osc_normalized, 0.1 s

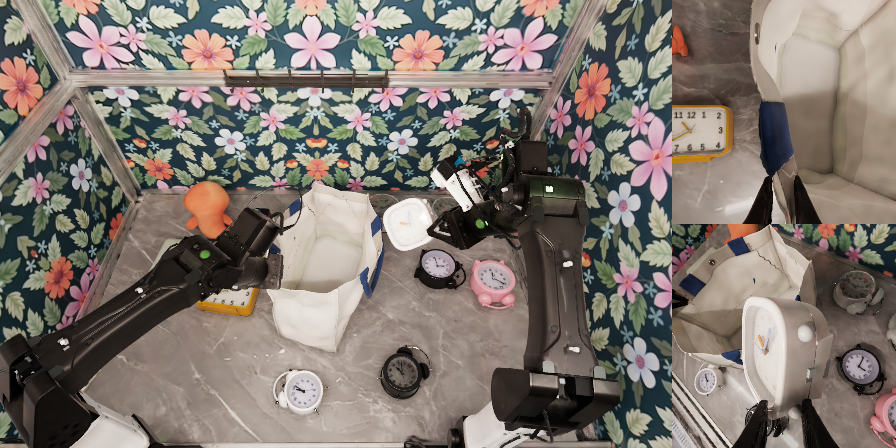R 328 -246 341, 42 52 -75, 61 -77 -20, 24. L 314 75 222, 52 -20 -83, -18 -98 12, 13. Camera -124 -57 900, 64 0 -77, 0 -100 0

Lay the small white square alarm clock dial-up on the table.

[-0.054, -0.074, -0.148, 0.111, 0.113, -0.112, 1.00, -0.003, -0.001, 0.001, 0.004, -0.004, 0.001, 0.62]
